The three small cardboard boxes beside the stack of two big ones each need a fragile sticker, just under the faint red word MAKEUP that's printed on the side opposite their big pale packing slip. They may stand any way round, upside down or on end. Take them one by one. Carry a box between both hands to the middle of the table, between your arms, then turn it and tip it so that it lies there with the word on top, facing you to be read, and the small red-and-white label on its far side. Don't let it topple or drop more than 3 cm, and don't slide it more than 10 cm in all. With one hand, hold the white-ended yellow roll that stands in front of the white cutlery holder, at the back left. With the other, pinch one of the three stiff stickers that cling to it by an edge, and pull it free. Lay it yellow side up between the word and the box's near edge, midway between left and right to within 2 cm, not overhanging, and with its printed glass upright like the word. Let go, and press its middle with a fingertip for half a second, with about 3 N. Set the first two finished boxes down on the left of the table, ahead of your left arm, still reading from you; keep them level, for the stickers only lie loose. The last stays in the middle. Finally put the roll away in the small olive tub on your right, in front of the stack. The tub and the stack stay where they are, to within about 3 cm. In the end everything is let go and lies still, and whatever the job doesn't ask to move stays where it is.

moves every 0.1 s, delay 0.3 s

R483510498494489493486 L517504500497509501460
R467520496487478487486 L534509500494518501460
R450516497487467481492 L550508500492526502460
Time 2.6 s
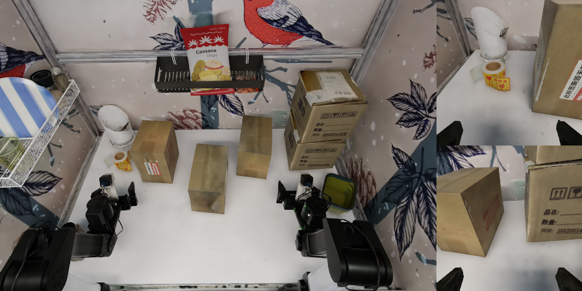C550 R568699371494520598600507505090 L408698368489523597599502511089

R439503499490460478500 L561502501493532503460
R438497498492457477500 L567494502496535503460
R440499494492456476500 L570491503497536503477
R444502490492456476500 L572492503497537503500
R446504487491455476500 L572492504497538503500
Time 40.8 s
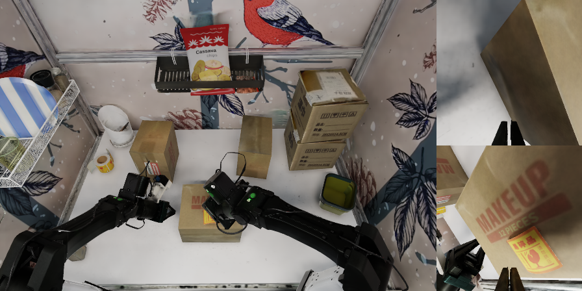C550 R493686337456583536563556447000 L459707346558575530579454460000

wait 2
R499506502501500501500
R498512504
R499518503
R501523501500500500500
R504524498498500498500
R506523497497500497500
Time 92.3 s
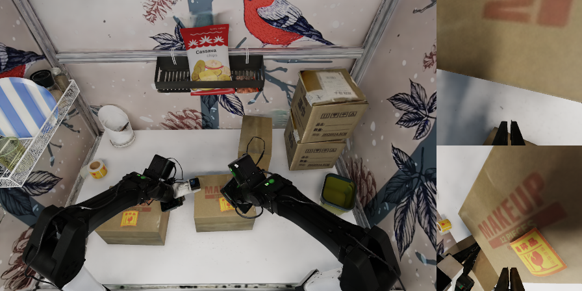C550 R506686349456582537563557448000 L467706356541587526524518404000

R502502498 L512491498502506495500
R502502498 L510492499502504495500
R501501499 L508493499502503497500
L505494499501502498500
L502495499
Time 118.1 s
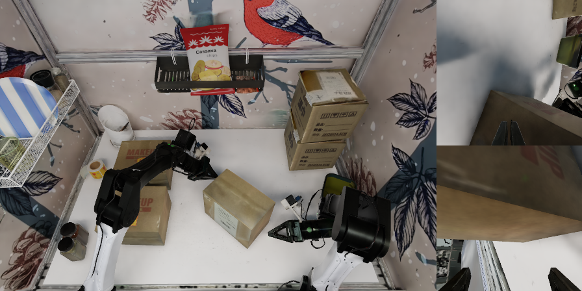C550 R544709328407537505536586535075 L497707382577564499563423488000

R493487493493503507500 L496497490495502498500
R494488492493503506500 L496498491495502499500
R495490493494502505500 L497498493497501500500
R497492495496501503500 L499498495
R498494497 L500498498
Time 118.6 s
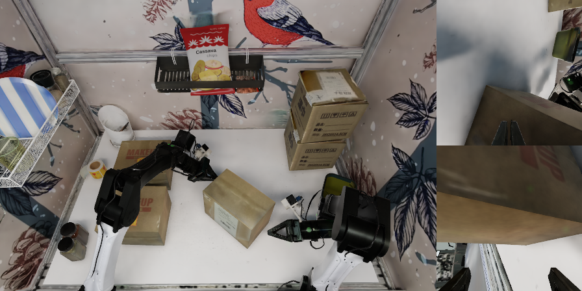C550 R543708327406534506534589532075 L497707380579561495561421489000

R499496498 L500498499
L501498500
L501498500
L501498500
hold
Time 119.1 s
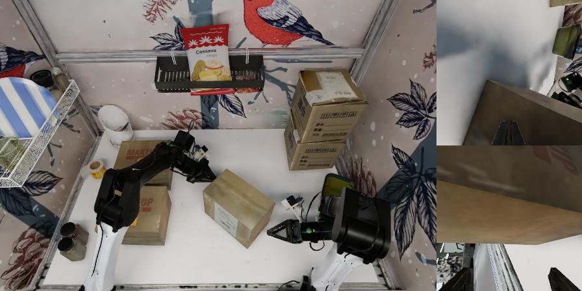C550 R542705326405531506532591528075 L496707379579561493561421490000

hold
hold
hold
hold
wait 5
R500499519507501499500 L504497490503499503500
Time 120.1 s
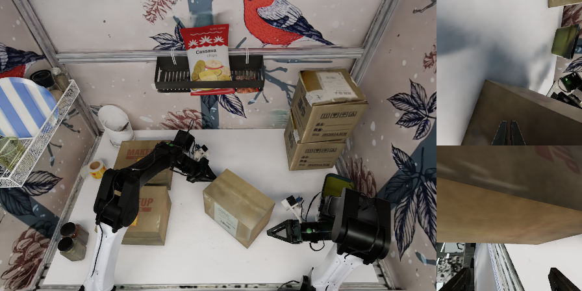C550 R542705326405531506532591528075 L496706379579561494560421490000

R498496538514503498500 L508492479506498506500
R493491542515504500500 L518489468503501503500
R489487539515504503500 L529485466501505498500
R490485530511504506500 L533489467497508495500
R493484527511504507500 L533496461492510493500
R495483526511504508500 L534496457490512492500
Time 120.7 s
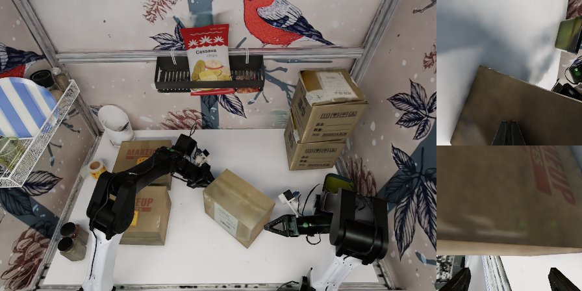C550 R540705333406533508534586537075 L500703370576564495563424486000

R496482525512504508500 L535495455489513492500
R497482524512504508500 L534495455489514493500
R497482524512504508500 L534495454489514493500
R497472522509505509500 L532485451487514493500
R496461520507505509500 L531475448486514494500
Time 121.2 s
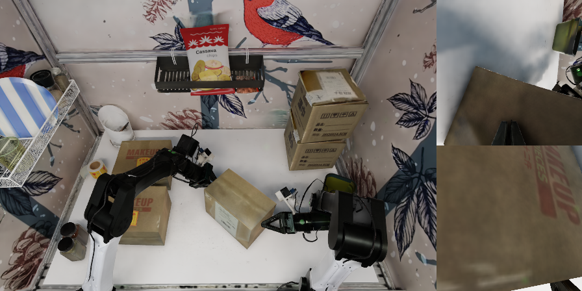C550 R539705334406534508534587537075 L500703371577564498564424486000

R495451522512503506500 L529461450488514494500
R493444525518500503500 L527448452490514493500
R489449526524496499500 L521450451491513494500
R485456524527493497500 L515458448490513495500
R483463523528491496500 L511470445487512496500
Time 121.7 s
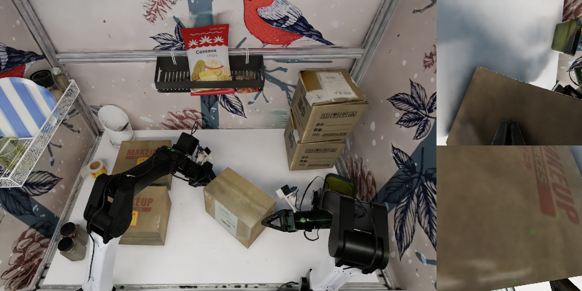C550 R538699334407536508536585537075 L499697371576566499565425486000

R483466525530490496500 L510477445486512497500
R484467528533489496500 L510481447486512497500
R484466530536489497500 L510484448487511497500
R484466531538488498500 L511486449487511497500
R484465532541487499500 L512489450487510498500
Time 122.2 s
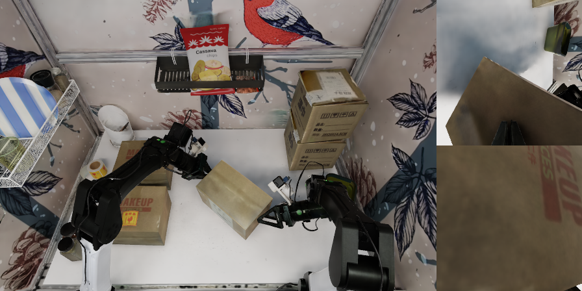C550 R534692334413549501541572556075 L494685369573568503567428485000

R483465533543486500500 L512493451488509498500
R482464534544485501500 L513497453488509499500
R481463534546484503500 L514500454488508499500
R481462534547483504500 L516501457489507499500
R480462533548481505500 L517503459490507499500
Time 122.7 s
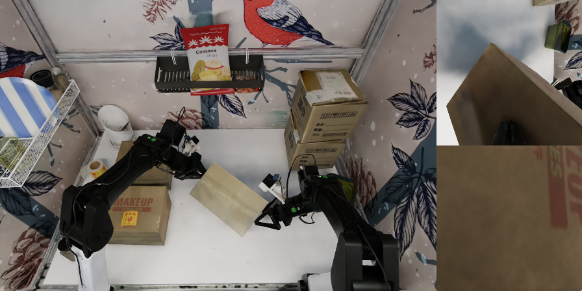C550 R533691334422562500541552575075 L489680364570571505571431486000

R478462531548480506500 L519504461491506500500
R477464530548479507500 L522505464492506499500
R475465528548478509500 L524506466493506499500
R472468525547476510500 L526507468494506498500
R470472522546475511500 L528507471495506496500
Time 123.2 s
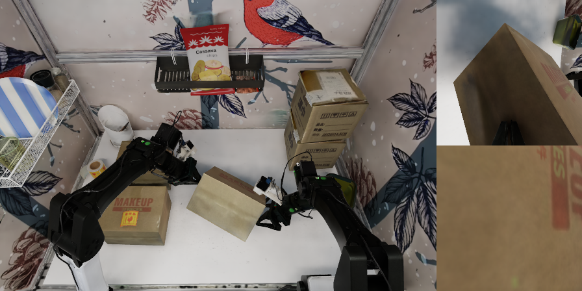C550 R533691338430571508533522592075 L485680358565576506576436489000

R468474522546474511500 L529506475497505495500
R466474522545473512500 L531503480499505493500
R463475523545473513500 L532501487501505492500
R461476524545472513500 L534500494503505490500
R460482522541473514500 L536499501506505488500
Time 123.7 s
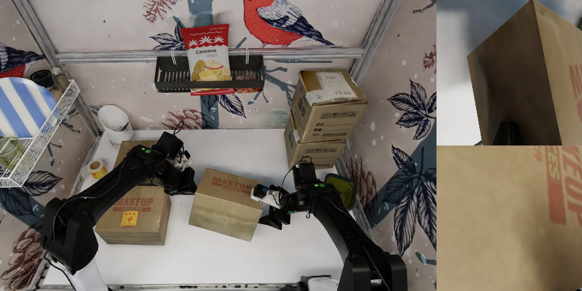C550 R533694342433571520517488598075 L481687351555583504583445496000

R459486521538474514500 L539497506508505486500
R461500513527477514500 L540505508508505484500
R464510505517480514500 L540512508507506484500
R467507499512483513500 L539511507507507484500
R470501498511485512500 L538506509507507486500
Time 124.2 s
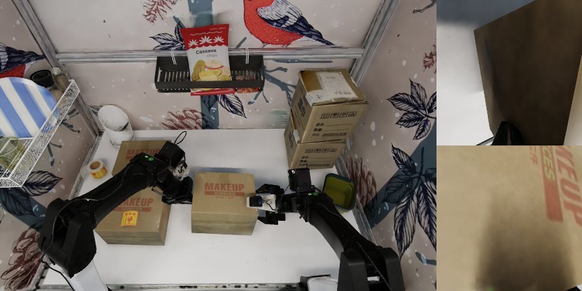C550 R530701350431565531501458591075 L477696349547588503588453502000

R479495501510489509500 L527506511506505491500
R487499502506492506500 L516510510505503496500
R494498501504494504500 L506511509503502499500
R501498501503495502500 L497512508501501502500
R508497501503496502500 L490508505
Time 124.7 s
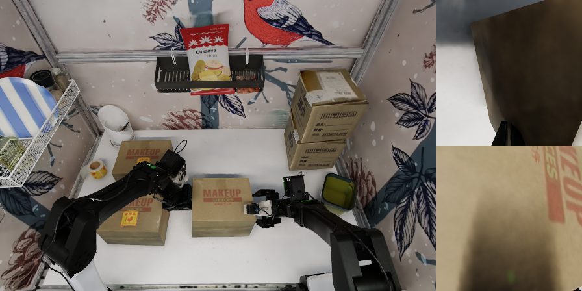C550 R529709351430564532497453588075 L476703347545589503589455503000

R514496501502496503500 L482506503499500502500
R522498503500499502500 L478500500498499502500
R529500505497503500500 L476491497496499503500
R525490508498504496460 L473477494496498507500
R519481509499505492460 L470467494497497510500
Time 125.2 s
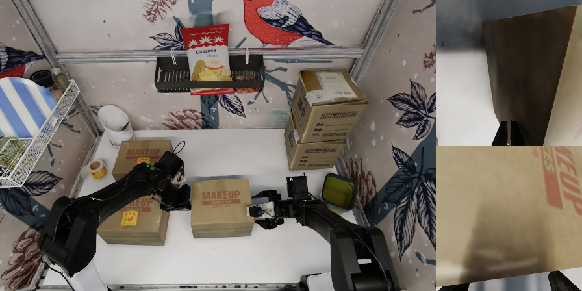C550 R533710349430564530495453588075 L472704349544590504590456503000

R515466511501506488472 L462452510502496515500
R516457512502508484493 L452444523506495519500
R508447510504509484500 L437453535508494523500
R501444507503510484500 L426469538506493525500
R489448501503511488500 L418490540503493527540
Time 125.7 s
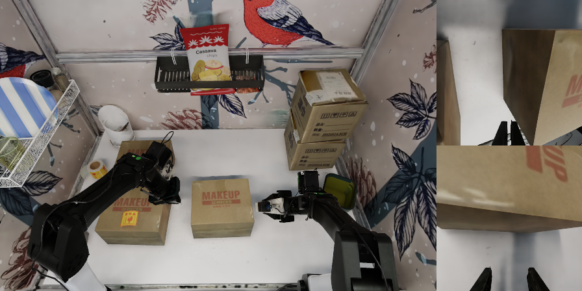C550 R541702352438571534495454589030 L463688353538592511592462506000

R481452500503512490500 L418500545502493527540
R473461497503513494500 L418504548504493527540
R468466498504514496500 L418503550506494526540
R464469500507515499500 L416503551508493527535
R462470502509516501500 L414505553510493527517
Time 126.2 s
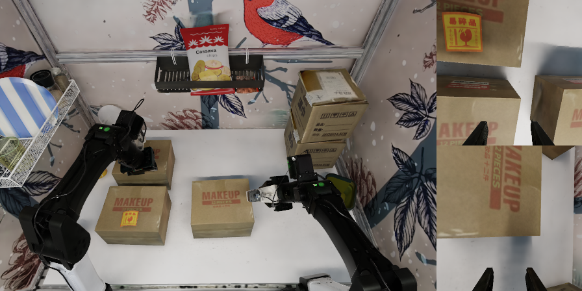C550 R532682350451577540490450586030 L436674372512595530597483514045

R458468505512517504500 L413510553511491528500
R454465508515517507500 L411512552512490528500
R451462511517517511500 L412518549513489527500
R449461513517517513500 L412525545513488525500
R447462513517516514500 L420542537511487518500
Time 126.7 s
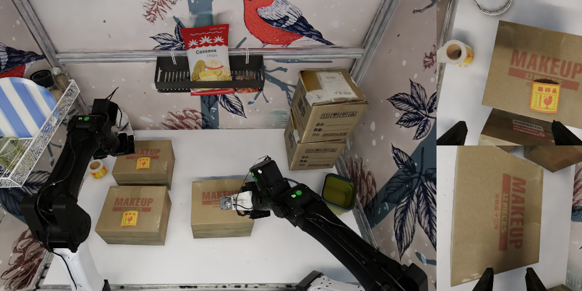C550 R514677342457578545491447584030 L405673389482588543596507526080

R444460511517515515500 L427554534511488510500
R445460509517513516500 L441572524508489498500
R447461507516512516500 L452585516507491488500
R453465505514510515500 L471577511505494483500
R456467503512508514500 L486564509505496482500
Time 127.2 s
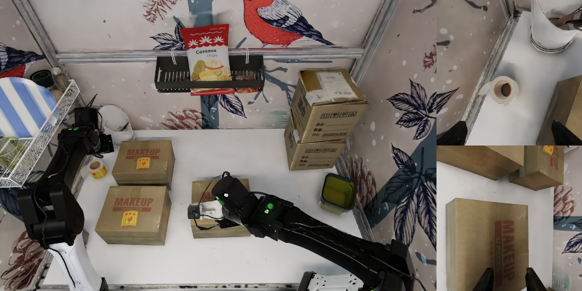C550 R494672337456569557498435576030 L376687398460578549589518543080

R469471507509507513500 L497538512505498487500
R481473511507507512500 L501522512504499492500
R489475514505507511500 L501516510502500496500
R490476513505506510500 L498517506
R489477512505505510500 L497518504
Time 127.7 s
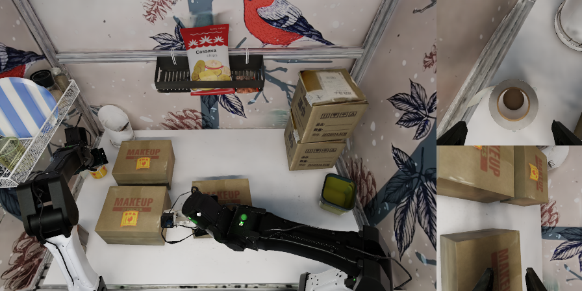C550 R481669334454562564502429570030 L369705398471581551588501548080

R490480511504505510500 L497518503
R491483509504504509500 L497517502
R493487507503503507500 L497510501
R496492505502502504500 L497502502
R497496503 L497496502
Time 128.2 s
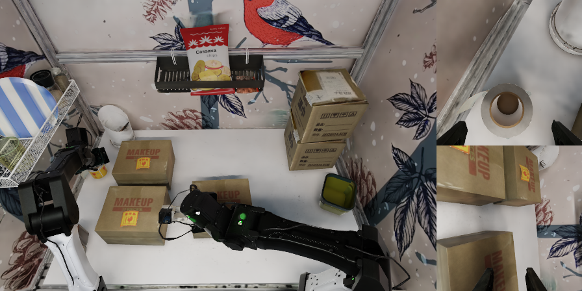C550 R480665336454558567509427568030 L369709400473582550588500548080

L498495502
L499496502
L499497502
L499498501
L500499500
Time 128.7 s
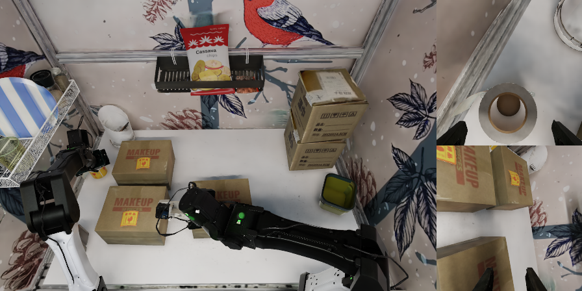C550 R478663337453554569513426566030 L369710400473582550587499549080

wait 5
L498504502501502500500
L496508505502503501500
L495517506501503500500
L496528505499503500500
L498532503498503500500
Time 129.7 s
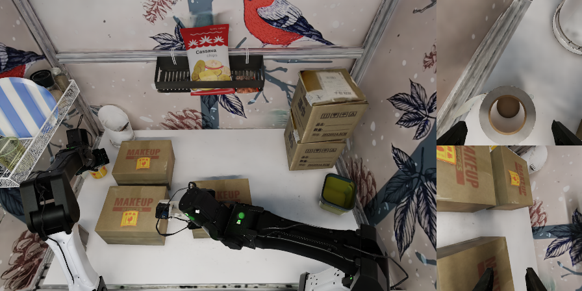C550 R478663337453554569513426566030 L368708401472581552587499548080

L500530502498503500500
L501523500498503500500
L501519500498502500500
L501515498
L501513497
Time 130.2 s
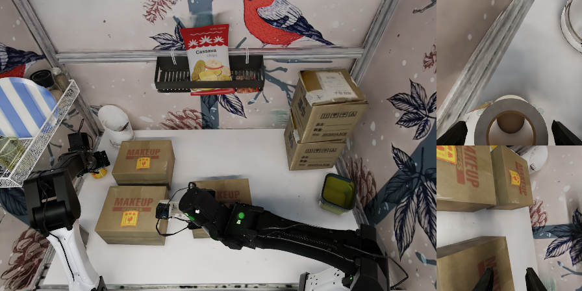C550 R479663337453554569513426566030 L366716403472581552588499548080

L502510497
L502509497
L502509497
L502510496
L502508496
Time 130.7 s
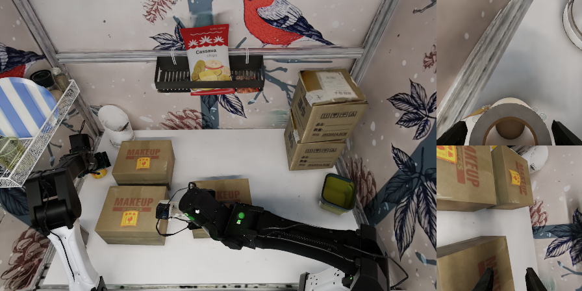C550 R479663337453555569512426566030 L366717403472581552588499548080

L501505497499501499476
L500501500500501500476
L499499501500500500485
L499499500500500500490
L499499500500500500490
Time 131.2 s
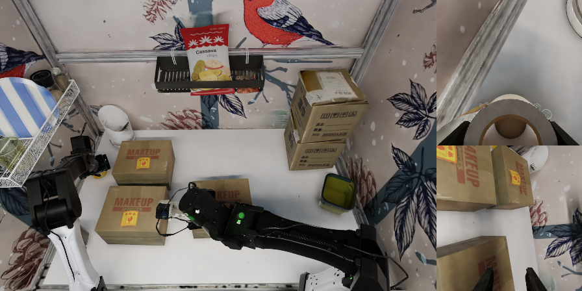C550 R479663337453555569512426567030 L366720402474582551589500546067

L499499500500500500490
L500495497498500499490
L501492493497499498490
L500473488496499502490
L498455484497499505490
L497449476491500514490
L495443472488501522490
L502428472487504529490
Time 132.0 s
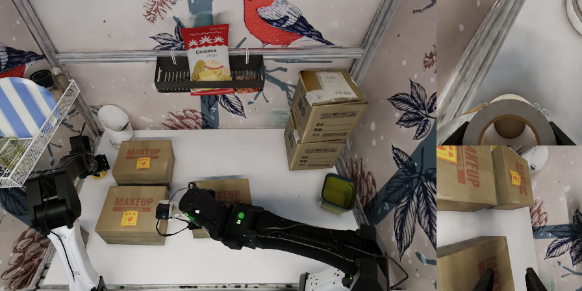C550 R479663337453555569512426567030 L367720400475584548589500545067

L512418471485506531490
L527407473490506523490
L535401474495505515490
L545402475503500499490
L555407474508497487490
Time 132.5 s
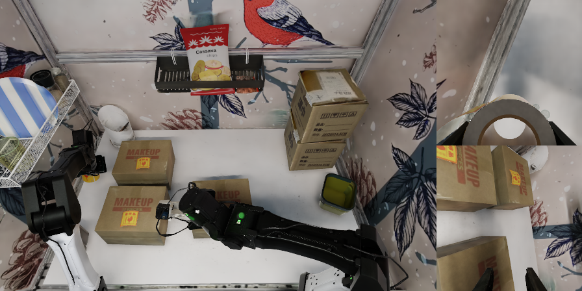C550 R479663337453555569512426567030 L370705390458584534588530536067

L565424470510493474490
L574441466509491464490
L581458462505490458490
L585468461503489455490
L587474460499488454490
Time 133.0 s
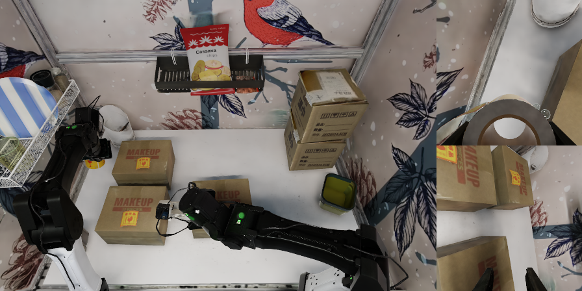C550 R479663337453555569512426567030 L390676385470587540592514538067

L588476459496487454490
L586481459491486454490
L584485460487486455490
L580484465483485456490
L577482469481485457490
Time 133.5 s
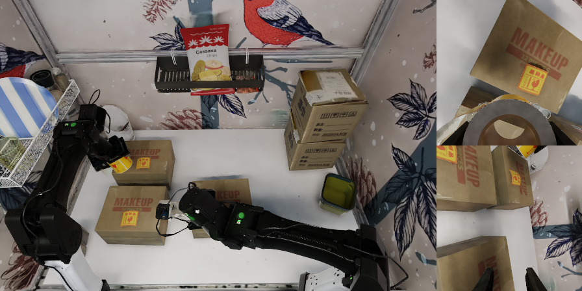C550 R479663337453555569512426567030 L419671374513592537581469549067

L572477474478485458490
L568478477475485459490
L564476482472488460490
L562479486469490461490
L558482490468495463490
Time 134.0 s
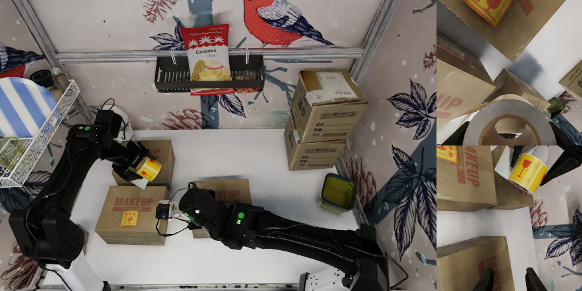C550 R479663337453555569512426567030 L445670367551583523551450570067

L555482491470499465490
L547485492475502470490
L540490490479504475490
L528488490485504482490
L519483490491502487490
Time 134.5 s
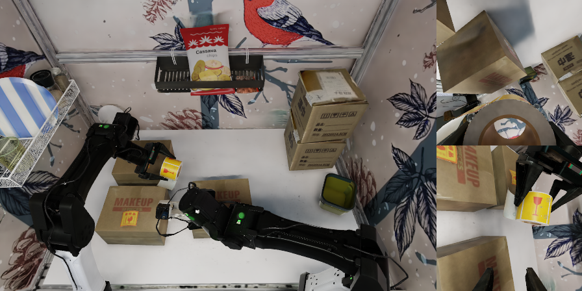C550 R479663337453555569512426567030 L463671366578563502527464589067

L512478491496501491490
L510477491497501492490
L509479490497501493490
L509479490498501494490
L507482491498501495490
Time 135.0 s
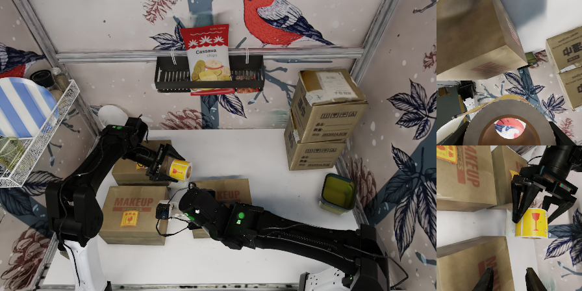C550 R479663337453555569512426567030 L467673367584554494525470592067

L505485492499501497490
L502487494
L500491496
L499494497
L499497499
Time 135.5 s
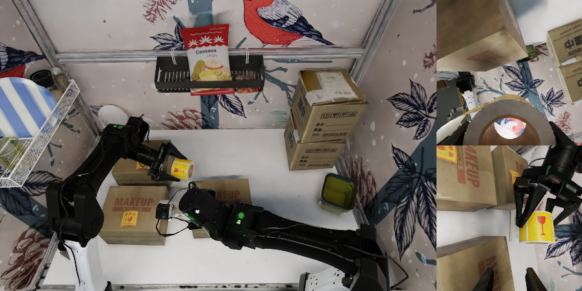C550 R479663337453555569512426567030 L470670365587549492525471593067

hold
hold
L500502501
L500502501
L500502501
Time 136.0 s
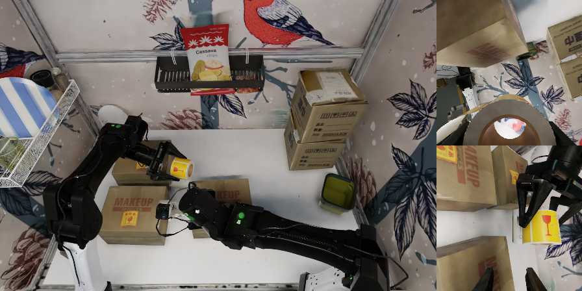C550 R479663337453555569512426567030 L470668364587549493525471592067

L500502501
L500502501
L500502501
L500502501
hold
R498500505501499502500
R495500511503498504500
R491504516503498504500
R489512519502498502500
R486517518
R486520517
R488517515
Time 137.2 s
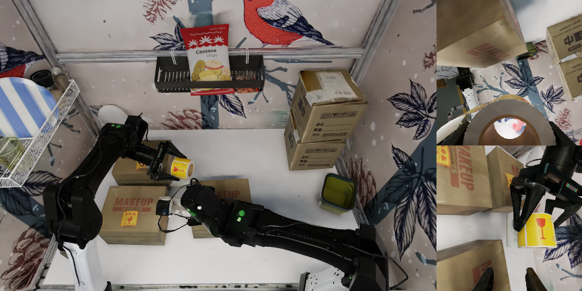C550 R477663341451552570514425565030 L470668364587549493525470592067

R489513514500499501500
R490511513
R491511512
R491507511501500501500
R492505510
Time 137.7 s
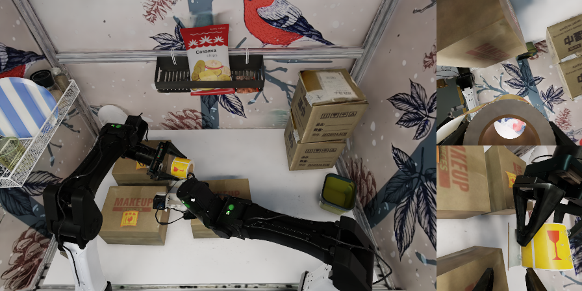C550 R473669347451553569512426566030 L470668364587549493525470592067

R494501507501500501494
R496497506501500502494
R497494504
R497494503
R498495503
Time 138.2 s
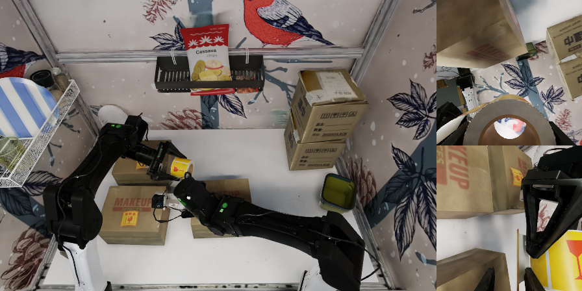C550 R471673350452554569511426566024 L470668364587549493525470592067

R498495503
R498495503501500502490
R498496502501500501490
R499498501501500501494
hold
R500502500
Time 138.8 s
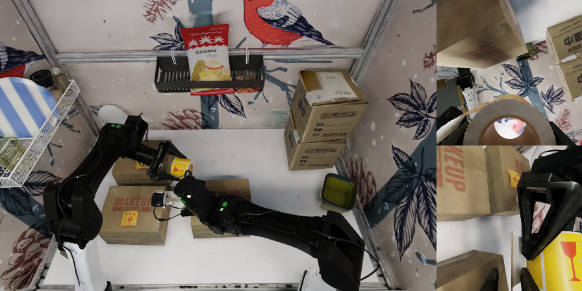C550 R471672351451553570513425565015 L470668364587549493525470592067

R501503499
R501504499499500499486
R501504499499500499486
R501504499
hold
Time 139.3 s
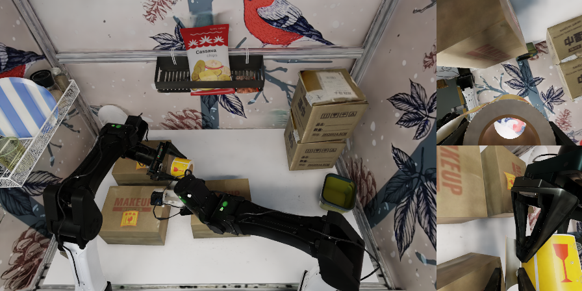C550 R470671351450552570513425565004 L470668364587549493525470592067

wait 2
R501502497 L499501502
R501502495499500499499 L499501505
R497505485497497499499 L498503515504499501490
R494506477495494499499 L496504524508499502490
R488510462492488499499 L492507536513497503490
R483513450489482499499 L488509546518496504490
R483513444488479499499 L483510550520494504490
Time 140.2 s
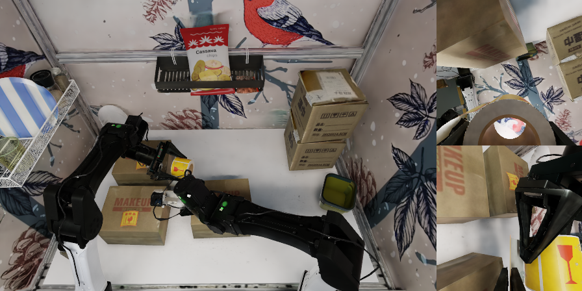C550 R470672350450552569513426566001 L470668365586550493525470592067

R486511444487479499499 L480508552521494504490
R488504449487483502499 L480507546521495505490
R489498453487486505499 L481507540521497505490
R498496468484496510499 L484505517521503508490
R507494481481504515499 L486503498521507510490
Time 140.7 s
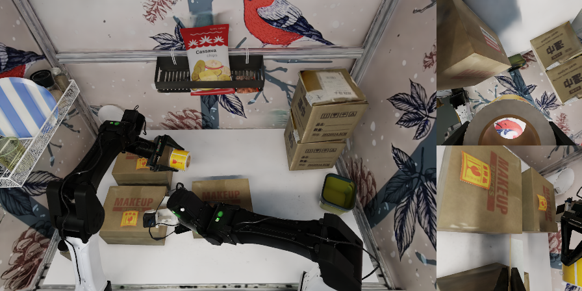C550 R462677333438560550496434575001 L465671378584554507522455587067

R516494493476512520499 L487501477522512514490
R519492499473517524499 L485492462525515516490
R521489505470521527499 L485480453529518518490
R520488505469523528499 L485478448530519519490
R519487504469523529499 L489485446530520520490
